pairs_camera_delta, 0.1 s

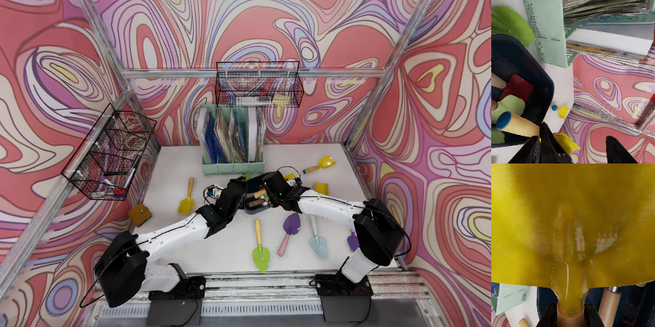R 112 113 895, -14 -6 99, 40 91 11, 19. L -10 85 805, 30 -42 86, 1 -90 -44, 52. Camera 880, 0 -64 -77

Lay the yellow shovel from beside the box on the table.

R: position x=-19 y=-49 z=-39 rotation rx=+13.6 ry=-6.3 rz=+15.6 grip=-19 | L: position x=+0 y=+0 z=+0 rotation rx=+0.0 ry=+0.0 rz=-0.1 grip=+1
